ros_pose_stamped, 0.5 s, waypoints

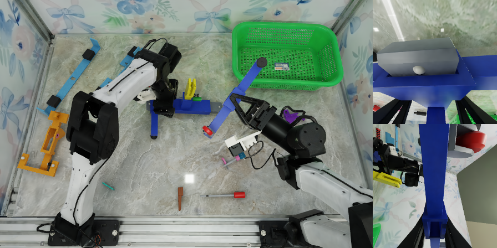R 304 -112 281, 55 81 21, -41 4 91, 30. L 412 64 38, -3 -18 -98, 100 -9 -1, 74. Camera -2 0 844, 39 1 -92, 0 -100 -1
right_pose: {position: {x: 0.3040, y: -0.1115, z: 0.2812}, orientation: {x: 0.073, y: 0.624, z: 0.690, w: 0.360}}
right_gripper: {position: 0.0298}
left_pose: {position: {x: 0.4117, y: 0.0637, z: 0.0377}, orientation: {x: 0.735, y: 0.672, z: -0.071, w: 0.055}}
left_gripper: {position: 0.0739}

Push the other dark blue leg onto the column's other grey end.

right_pose: {position: {x: 0.3038, y: -0.1114, z: 0.2812}, orientation: {x: 0.074, y: 0.624, z: 0.690, w: 0.360}}
right_gripper: {position: 0.0000}
left_pose: {position: {x: 0.4117, y: 0.0641, z: 0.0375}, orientation: {x: 0.737, y: 0.670, z: -0.067, w: 0.057}}
left_gripper: {position: 0.0314}
